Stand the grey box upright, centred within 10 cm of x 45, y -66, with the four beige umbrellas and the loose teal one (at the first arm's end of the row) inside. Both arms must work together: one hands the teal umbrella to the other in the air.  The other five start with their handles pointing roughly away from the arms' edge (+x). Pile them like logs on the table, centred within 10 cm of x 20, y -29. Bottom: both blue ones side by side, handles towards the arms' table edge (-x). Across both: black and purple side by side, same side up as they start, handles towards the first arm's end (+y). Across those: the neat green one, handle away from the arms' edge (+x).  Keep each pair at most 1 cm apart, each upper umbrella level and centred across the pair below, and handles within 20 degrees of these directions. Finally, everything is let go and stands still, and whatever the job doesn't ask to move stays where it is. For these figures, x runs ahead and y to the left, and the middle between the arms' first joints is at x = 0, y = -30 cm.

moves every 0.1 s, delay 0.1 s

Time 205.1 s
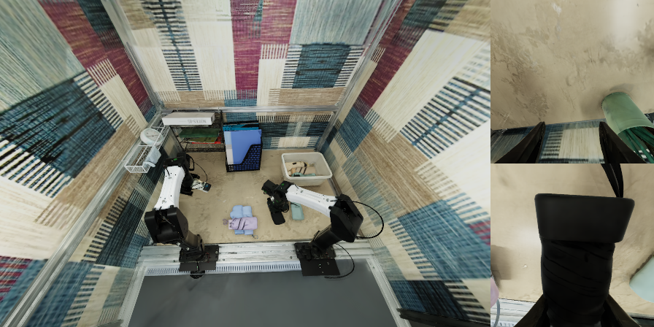C551 R544707327500600499597500524047 L428679346498600505480505402060

R477479494499477499490
R473486495499474498490
R472490497499473498490
R471489498500472499490
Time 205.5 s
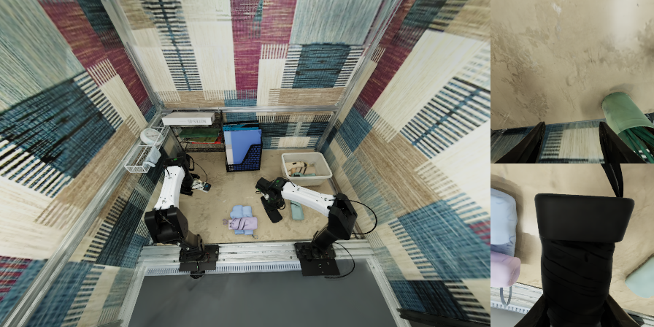C551 R536701327501600499590500544047 L428679346498600505480505402060

R470488499500471500490
R469488499500471500490
R469490499500471500490
R470492498500471500490
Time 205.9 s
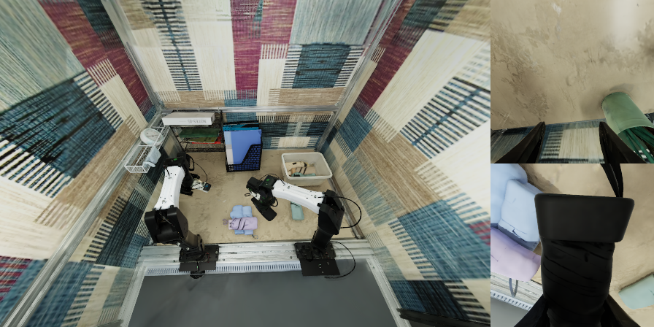C551 R525698327501600499575500566047 L428679346498600505480505402060

R471495497500471500490
R470496497500471500490
R469498498500470500490
R469498498500470500490
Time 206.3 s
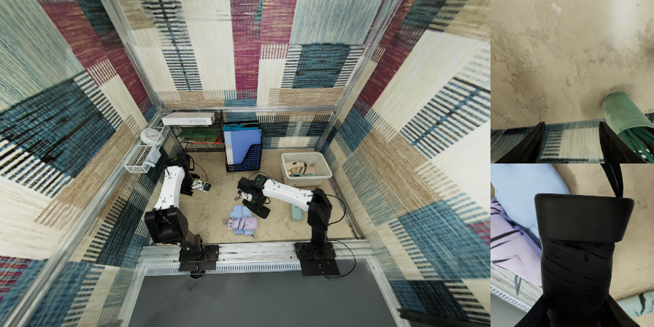C551 R515698328501600499554501584047 L428679346498600505480505402060

R469499498500470500490
R470498497500470500490
R472501497500472500490
R474504497500473499490
